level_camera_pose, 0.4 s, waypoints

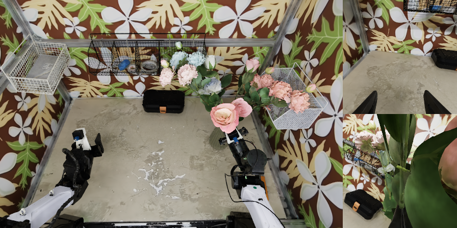R 191 557 424, -36 -31 88, 88 -43 21, 2. L -348 714 438, -13 16 98, 99 -4 14, 64. Camera 899, 0 78 62, 100 0 0
R548639356464469588588457521002 L413679359487516598599496514064

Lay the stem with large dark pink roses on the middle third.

R528614339455472585574435518000 L437660358513564575599499484064
